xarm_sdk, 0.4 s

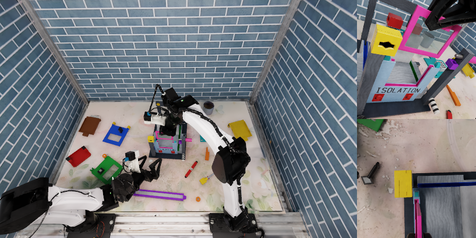R 336 3 212, 6 51 -86, 100 -9 1, 9. L 226 46 155, 87 -48 -15, -37 -81 46, 94. Camera -120 -86 875, 63 1 -78, 0 -100 -2
right.set_servo_cartesian([336.1, 2.8, 211.6, 179.1, -30.5, 85.4])
right.set_gripper_position(82)
left.set_servo_cartesian([226.2, 46.5, 155.1, 108.0, -61.2, 45.2])
left.set_gripper_position(838)

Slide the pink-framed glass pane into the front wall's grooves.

right.set_servo_cartesian([333.9, 2.7, 195.3, 179.1, -30.0, 86.0])
right.set_gripper_position(0)
left.set_servo_cartesian([226.2, 46.5, 155.1, 108.1, -61.3, 45.1])
left.set_gripper_position(850)
